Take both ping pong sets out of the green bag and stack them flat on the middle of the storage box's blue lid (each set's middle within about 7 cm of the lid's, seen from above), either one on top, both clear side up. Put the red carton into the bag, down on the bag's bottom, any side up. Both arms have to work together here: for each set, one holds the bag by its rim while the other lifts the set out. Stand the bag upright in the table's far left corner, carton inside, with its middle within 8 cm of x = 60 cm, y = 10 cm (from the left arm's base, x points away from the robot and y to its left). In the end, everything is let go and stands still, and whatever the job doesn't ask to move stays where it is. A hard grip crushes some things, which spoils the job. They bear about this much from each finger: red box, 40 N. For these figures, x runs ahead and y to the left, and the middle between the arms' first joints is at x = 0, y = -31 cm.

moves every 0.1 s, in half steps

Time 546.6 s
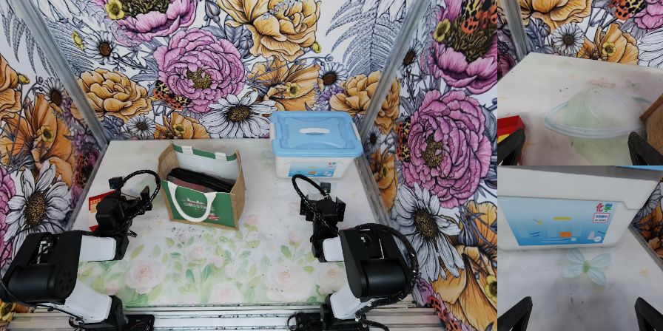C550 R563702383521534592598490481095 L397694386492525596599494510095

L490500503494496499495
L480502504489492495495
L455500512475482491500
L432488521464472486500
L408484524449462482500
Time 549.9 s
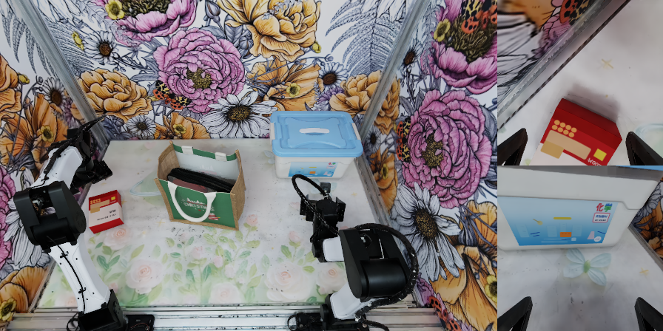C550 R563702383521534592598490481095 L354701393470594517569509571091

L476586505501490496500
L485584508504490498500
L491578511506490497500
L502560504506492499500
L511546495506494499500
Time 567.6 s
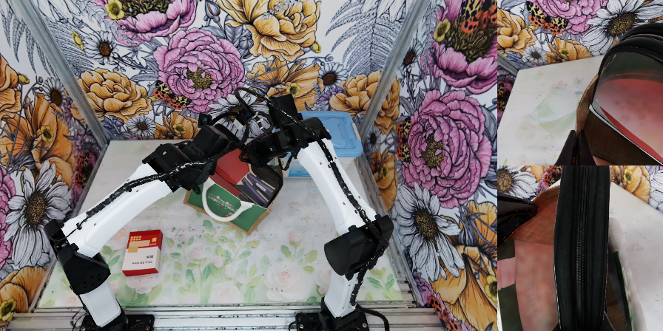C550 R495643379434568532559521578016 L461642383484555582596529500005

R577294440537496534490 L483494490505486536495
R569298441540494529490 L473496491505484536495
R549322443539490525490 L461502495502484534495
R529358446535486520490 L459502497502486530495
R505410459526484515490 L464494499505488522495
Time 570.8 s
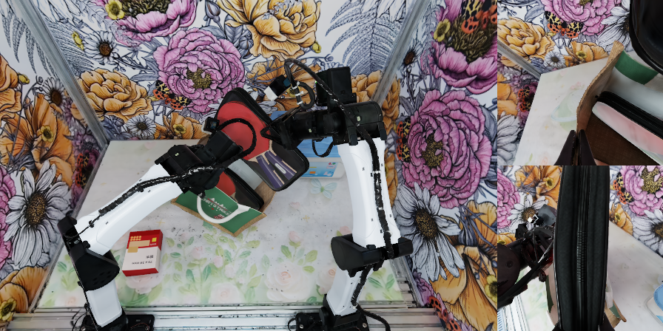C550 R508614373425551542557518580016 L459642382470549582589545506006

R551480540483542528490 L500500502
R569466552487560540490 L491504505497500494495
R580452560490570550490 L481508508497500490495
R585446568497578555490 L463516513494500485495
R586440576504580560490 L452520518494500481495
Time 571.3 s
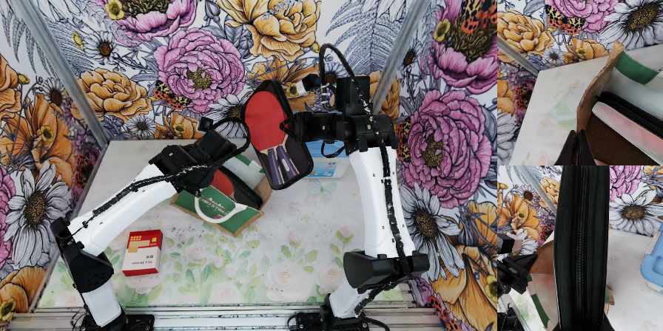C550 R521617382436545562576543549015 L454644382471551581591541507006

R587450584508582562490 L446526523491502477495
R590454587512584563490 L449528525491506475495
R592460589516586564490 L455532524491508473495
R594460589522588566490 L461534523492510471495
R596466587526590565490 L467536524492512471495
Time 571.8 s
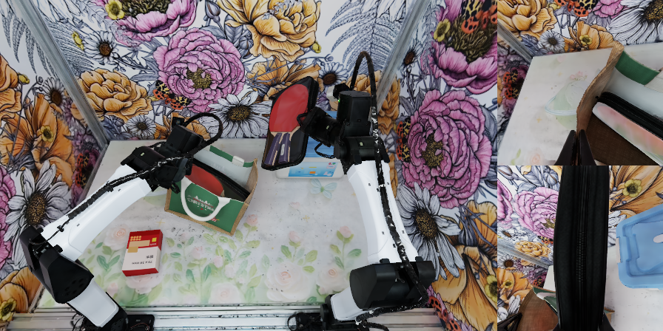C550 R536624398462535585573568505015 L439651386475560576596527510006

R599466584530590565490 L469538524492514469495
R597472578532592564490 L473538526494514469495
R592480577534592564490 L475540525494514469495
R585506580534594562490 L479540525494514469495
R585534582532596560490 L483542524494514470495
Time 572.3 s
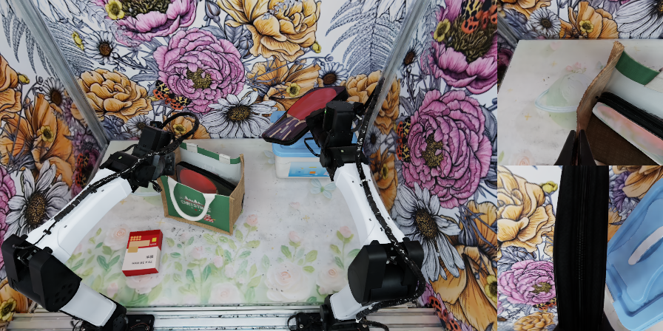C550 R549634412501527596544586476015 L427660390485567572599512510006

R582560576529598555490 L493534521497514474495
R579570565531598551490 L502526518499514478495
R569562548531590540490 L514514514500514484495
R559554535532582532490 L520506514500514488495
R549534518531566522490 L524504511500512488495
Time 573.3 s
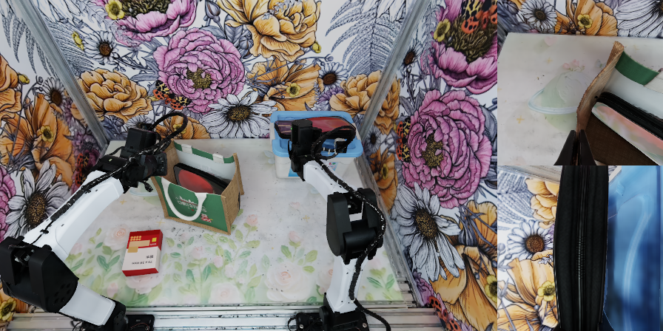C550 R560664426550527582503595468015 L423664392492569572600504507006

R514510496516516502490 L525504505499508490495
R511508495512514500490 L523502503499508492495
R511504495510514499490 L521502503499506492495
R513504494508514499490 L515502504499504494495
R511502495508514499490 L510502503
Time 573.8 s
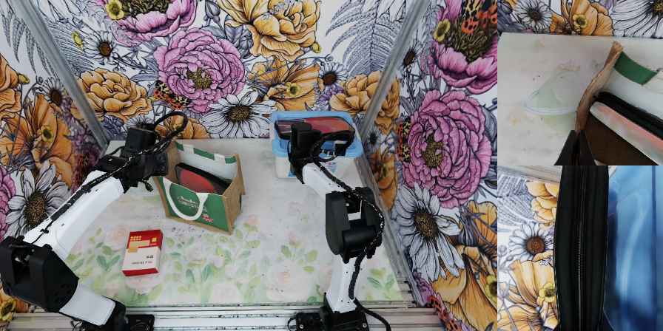C550 R560666426551524583502596471015 L424664392495569572600502505005

R513502492506514499490 L508502501
R513502492506514499490 L506502501
R513502492506512499490 L506502501
R511502495506512499490 L504502499
R511500495504510499490
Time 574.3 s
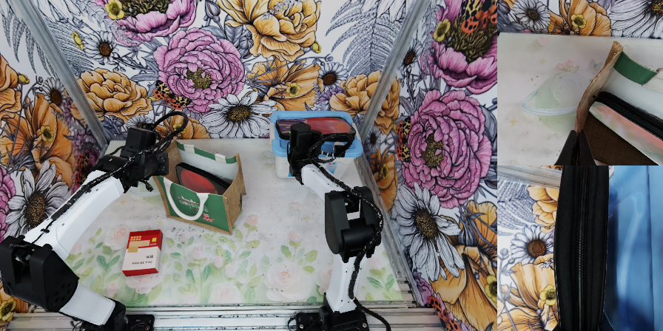C550 R561666426553523581501596473016 L425664392496569572600501504005

R510498497502508500490
R506498497
hold
hold
hold
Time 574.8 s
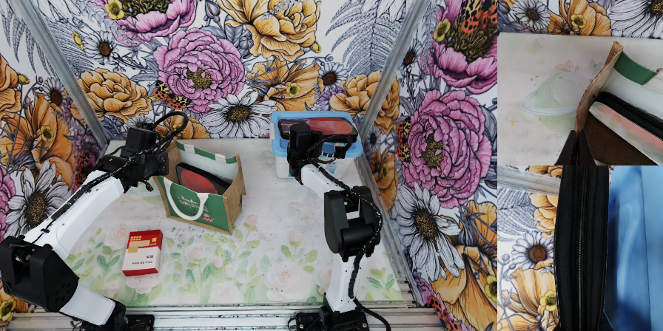C550 R562666425556522580500596473015 L425664392496569572600501504005

hold
R496500502498498500533
R497500504496498501533
R497504506488498500526
R497510508480498499500
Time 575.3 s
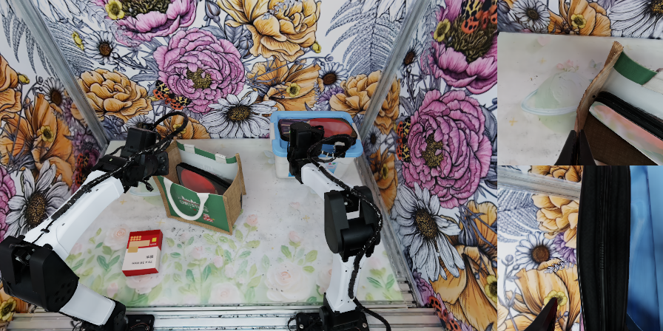C550 R562664426557521580499597475047 L425664392496569572600501505005

R497522506472496500500
R498534502466496498500 L500502500
R498540482466496498500
R498540466467496498500
R495534444471494498500
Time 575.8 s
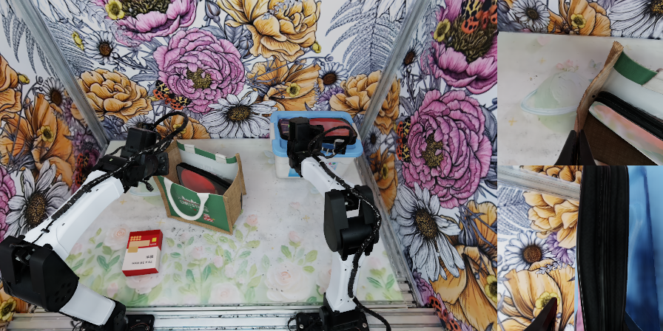C550 R562665425557529577499594465047 L425664392496569572600501505005

R493518426477492495500
R476494418478478487500
R458474425479466480500
R429466436473448465500
R409470447468432454500
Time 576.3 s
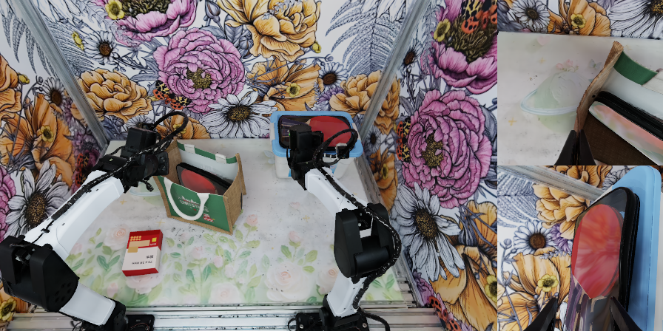C550 R556659413549529583512591461047 L425664392496569572600500505005

R391488451464420442500
R383500452463412432500
R377508451467410428500
R371506450470408425500
R366508448474406425500
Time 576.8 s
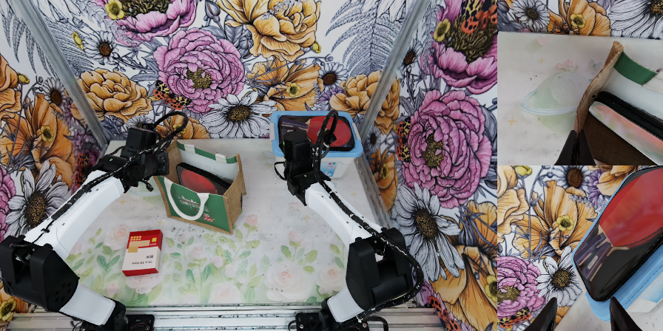C550 R535651405515526595559575470047 L425664392496569572600500505005

R364512445478404422500
R363522441478404422500
R361524437478402422500
R358518433480400424500
R358508431483400428500
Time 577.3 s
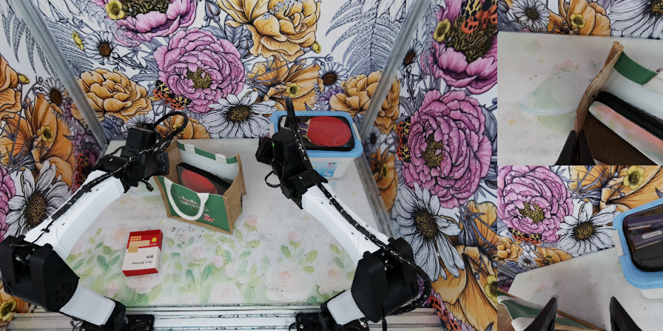C550 R510645397475532591590543509047 L425664392496569572600500505005

R356516428481398430500
R356538428477398430500
R361558423473396429500
R368568416473396429500
R386568414478402434500
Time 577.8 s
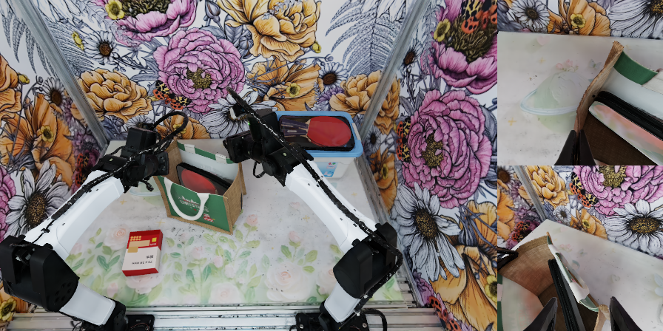C550 R483638390444547568580512558047 L425664392496569572600500505005

R402568412481406442500
R433570420482424452500
R457566431481440462500
R481562442480460472500
R492554453481472480500
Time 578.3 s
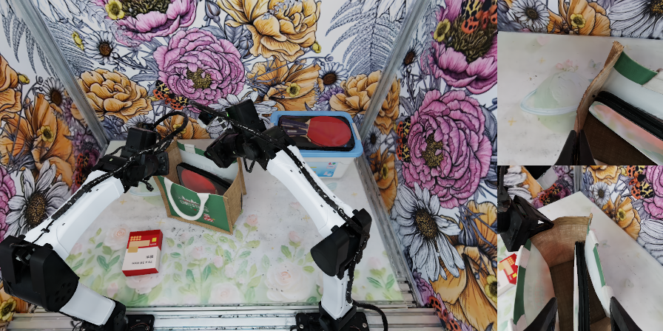C550 R471641383435560547557497582047 L425665392496569572600500505005

R497548460482480486500
R498542466483484490500
R496538468483486492500
R496538470483488492500
R497536474483490494500
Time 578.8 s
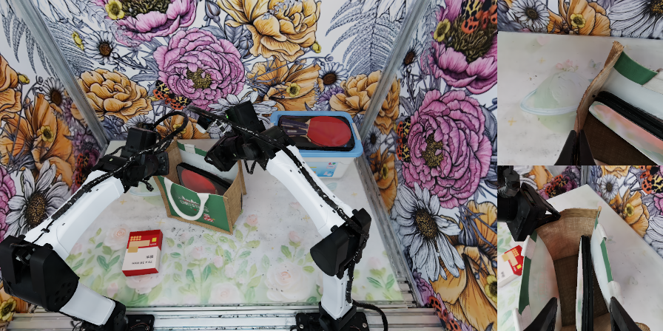C550 R471644381435563542553498585047 L425665392496569572600500505005

R499530480487492494500
R500518488492496497500
R503510494
R502504498
hold
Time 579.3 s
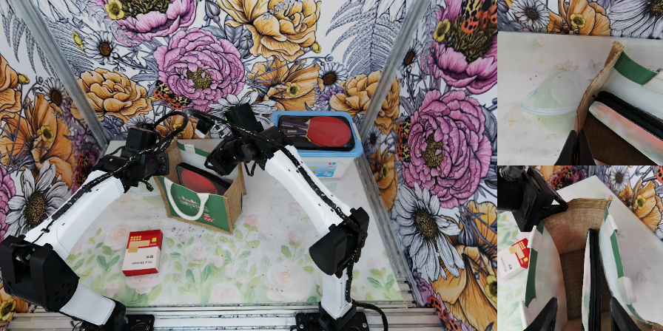C550 R471646378435566537551501586047 L425665392496569572600500505005

hold
hold
hold
R500494502
R500492502
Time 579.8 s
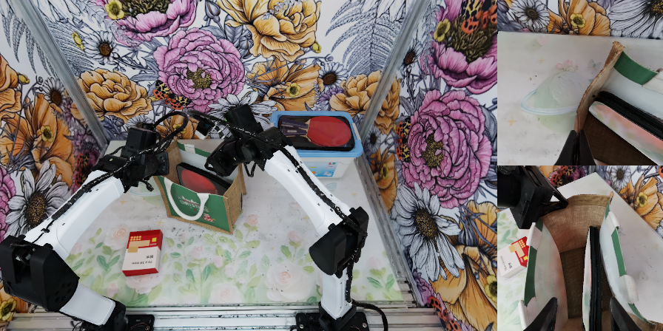C550 R471648378435567536550502586047 L425665392496569572600500505005

R500492502
R494500503502502498500
R491508505501502494500
R477532511504506481500
R468554518503510473500
R468584530503514463500
R477606539503518459500
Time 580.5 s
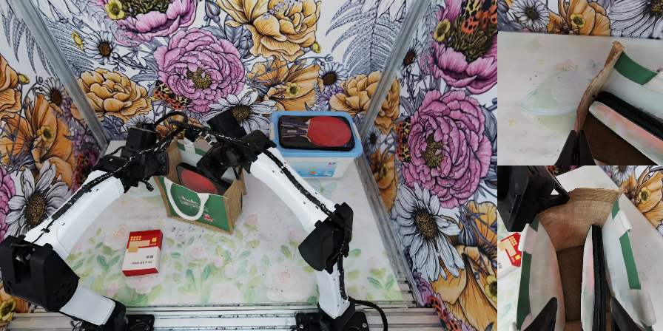C550 R464655379443573538551495586047 L425665392496569572600500505005

R497610553505518461500
R511606557508514467500
R515594555509510475500
R508592549510506481500
R501588542506504485500
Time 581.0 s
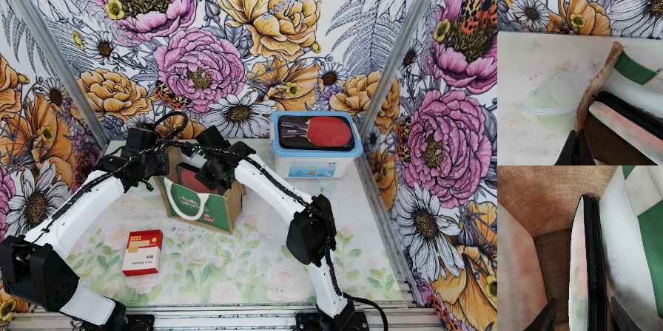C550 R463675385459581542553485583047 L425665392496569572600500505005

R495586539504504487500
R494578533503504492500
R493570527503504492500
R495556521501502494500
R496554517499502492500
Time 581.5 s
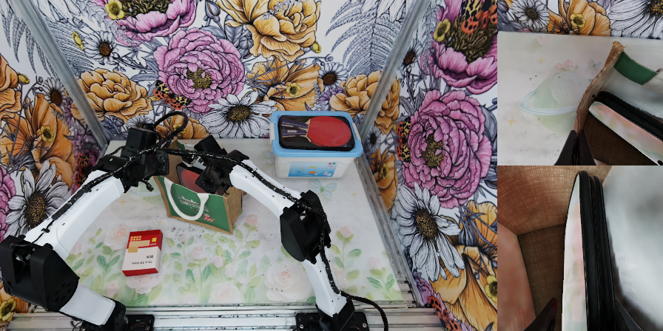C550 R462686389462582543554482582047 L425665392496569572600500505005

R502540514499502494500
R503528510
R505520509
R505518507
R505518507
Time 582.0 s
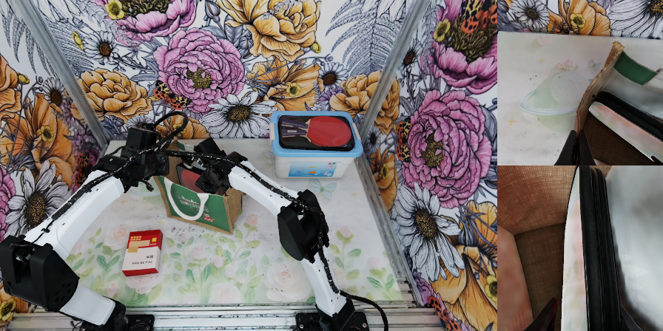C550 R461688389462582543554482582047 L425665392496569572600500505005

R505518507
R505518507
R504516503
R502508502
hold
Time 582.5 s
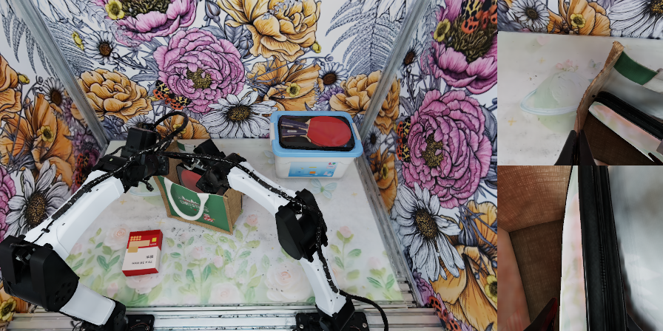C550 R462690390464583543554481582048 L425665392496569572600500505005

hold
hold
R498498498498500502460
R496498497494500503460
R492496487487500508471
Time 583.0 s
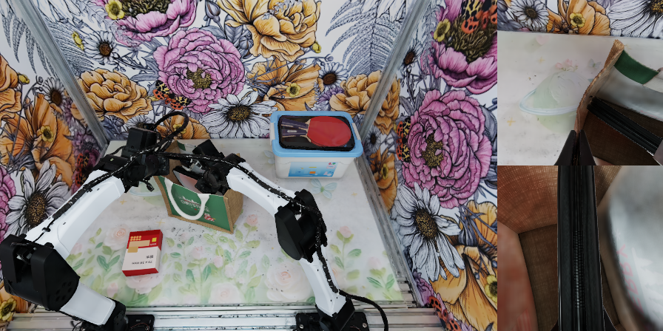C550 R460690389462583541553483583017 L425665393497569572600500504005

R501494492485504508483 L498496498
R502474486482506516485 L507488495503500506495
R501454480479510523485 L515480492503500510495
R509418477482514531485 L527466489506500515495
R513384474484520536490 L536454485506500519495
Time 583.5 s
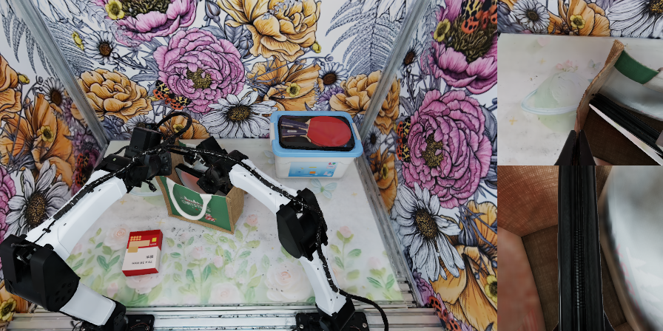C550 R462689389460584537558492581015 L428663392494568573600504505005

R527350472491518539490 L542448485509500523495
R535320471497516541490 L543446487509500525495
R543296472506512546490 L538444485509498525495
R549276476514508549490 L534444486511494527495
R558264477523504552490 L532444484511492527495
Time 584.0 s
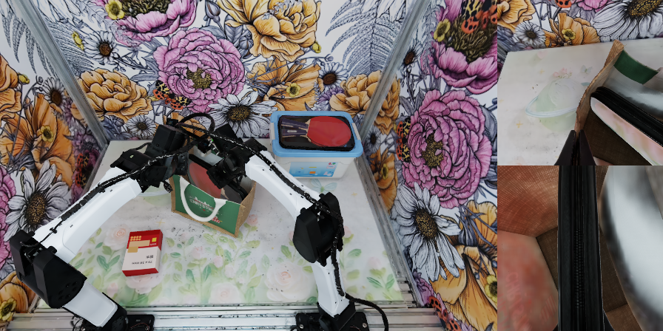C550 R472673384454583533566507575015 L441654389490564577599516499005

R565264474527502551490 L532448482512490529495
R573270469529500551490 L524458481508488531495
R576272462531498551490 L517472478505486536495
R577276456533494550490 L509486477501486540495
R581280451532494548490 L503494475500486544495
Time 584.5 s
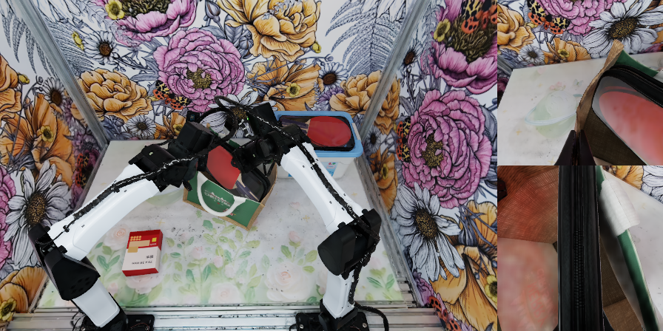C550 R489651381444574537569517571015 L456643386488555583598522500005

R578286450534492544490 L493498477500486544495
R578284450536492542490 L483498480500484544495
R570288451539492535490 L472504483497484543495
R564298452538494531490 L466508484495486543495
R547334454535492524490 L460506487497486537495
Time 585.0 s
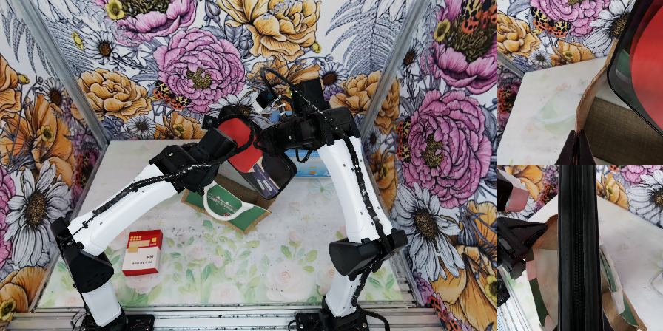C550 R504625376434561544567521571015 L460644383479553582594535502005

R525380462527492519490 L467492492501488524495
R504436471514488512490 L475480495504492516495
R491470479505488509490 L476482499504492514495
R488474483505488509490 L476484499506492513495
R492462483509490511490 L476484501506492513495
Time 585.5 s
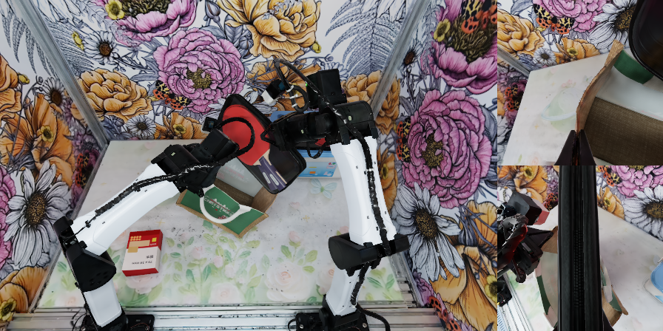C550 R507619374433560545567520572015 L460644382476553581592538502005

R492454483514492512490 L476486501506492513495
R490450483516492514490 L476486501505492511495
R492452485516492512490 L478488503505492511495
R494454487515494510490 L484490502505494507495
R498462486513496508490 L490494501503496506495
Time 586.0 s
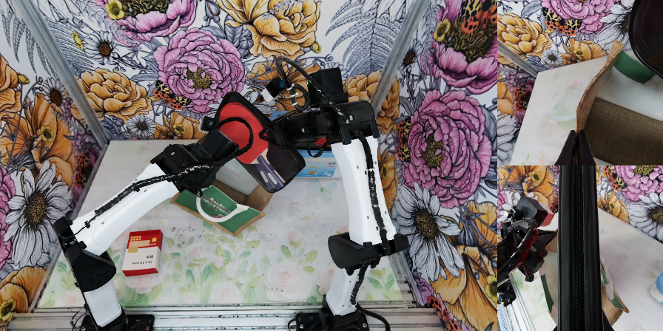C550 R506616374429556544563521574015 L457642382472551581590542505005

R499470490511498505490 L496498502
R501484494506500503490
hold
R501510508
R499514510
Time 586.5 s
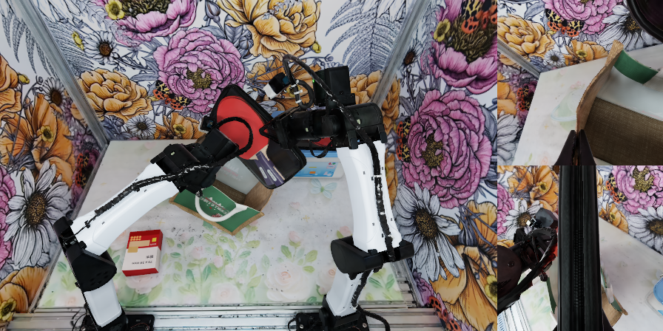C550 R506612372427551546562519576015 L457642382470550582590543506005

R501514508
R501512508
R501512508
R501508506
R501508506
R501508506
R501508506
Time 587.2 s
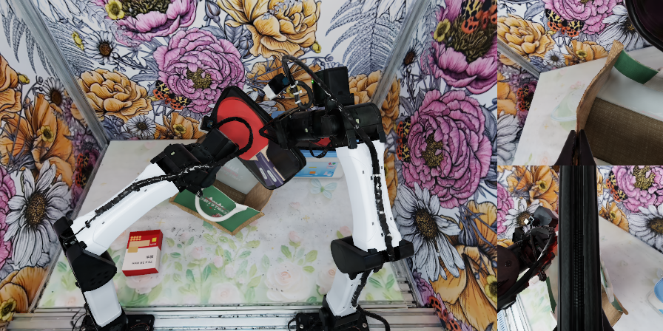C550 R506613372427552546562519576015 L457642382470550582590543506005

R501506506
R501506506
R501504504
hold
hold
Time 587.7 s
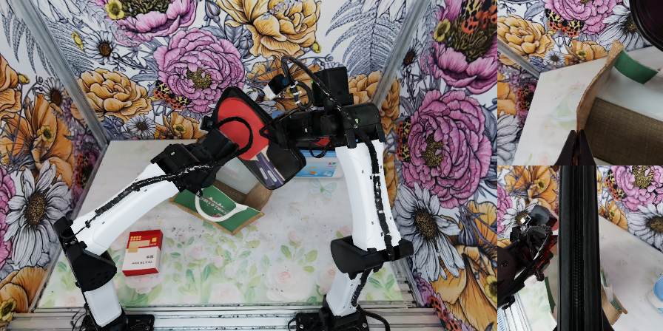C550 R506613372428552546562519576015 L457642382470550582590543506005

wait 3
R507498507497506504490
R514496512495512509490
R534490528488528520490 L498502500
R551480538484542530490 L496502501500498498495
R572462541487560544490 L472502506501488492495
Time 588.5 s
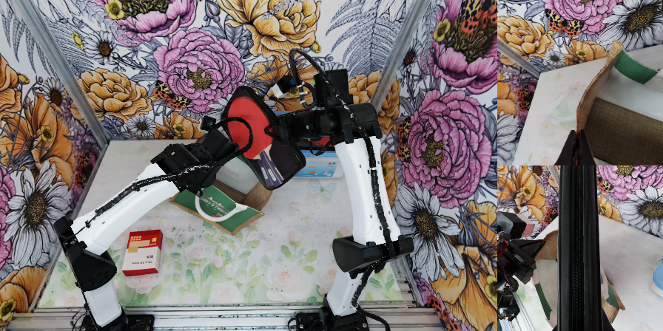C550 R512619380432553550572533562016 L457642382470550582590543506005

R582444542492570551490 L449504509500478488495
R584438544499576559490 L405508516501462478495
R583432554506580562490 L371510518500450472495
R583444566510582563490 L349510515504444467495
R586452574514586563490 L346512509505442463495
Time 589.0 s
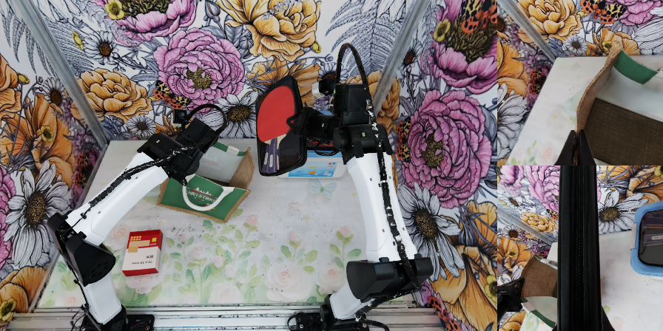C550 R527621390449543575577561518016 L436645388454553571588536531005

R591460579518588562490 L351510505509444459495
R597460578522592562490 L351504501511444460495
R601460578528594561490 L351500501513442462495
R602460576532596560490 L357500504515442462495
R600470576535598556490 L364504507518440464495
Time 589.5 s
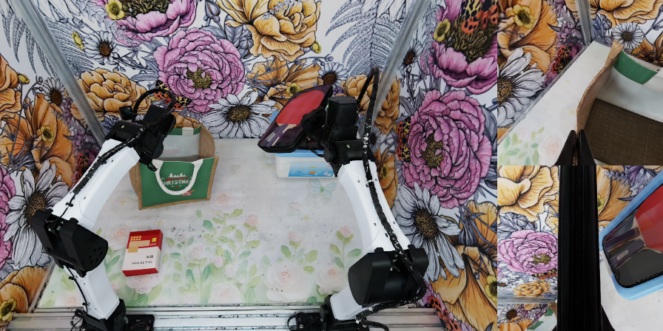C550 R542630406484535593553582479016 L403650392437560550573522565005

R599486580537600554490 L367508515520438465495
R591518581535602550490 L371518514520436467495
R588542577532602546490 L374522512519436471495
R580550560531598536490 L388524504519440475495
R575546547530594528490 L399524497517444478495
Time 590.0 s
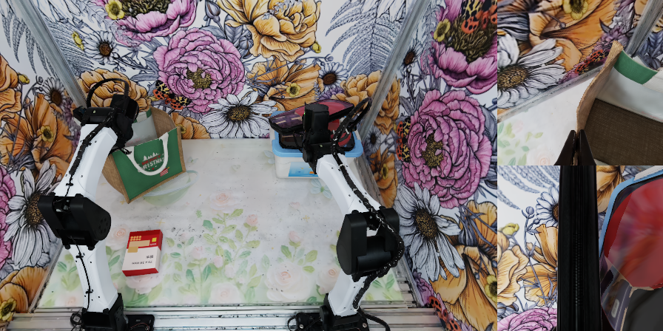C550 R554648423529531590517591463015 L375656397428565526542510590005

R562528524531576520490 L428524489516454482495
R548510512530562512490 L448522488514464484495
R538488499529544506490 L476522487513476488495
R531492492523532503490 L491520489513484488495
R525506489516522500490 L501516492513490490495
